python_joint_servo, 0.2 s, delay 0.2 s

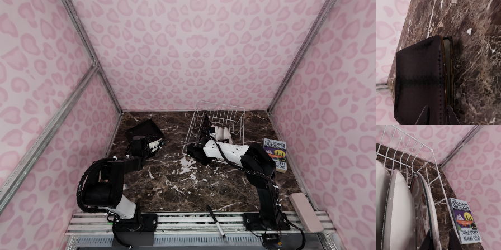R joints 50 119 87 -79 77 70, 349 -145 174, 69 -69 -22, -42 -63 65, 18. L joints -2 89 33 20 2 65, 396 283 72, 78 -7 -62, -58 -42 -70, 19. Camera -115 55 876, 64 0 -77, -1 -100 -1
right.servo_j([0.879, 2.076, 1.519, -1.376, 1.341, 1.215])
right.gripper.move(0.018)
left.servo_j([-0.038, 1.562, 0.571, 0.345, 0.030, 1.126])
left.gripper.move(0.019)

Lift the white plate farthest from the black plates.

right.servo_j([0.878, 2.094, 1.532, -1.434, 1.367, 1.251])
right.gripper.move(0.017)
left.servo_j([-0.038, 1.563, 0.576, 0.349, 0.031, 1.127])
left.gripper.move(0.020)
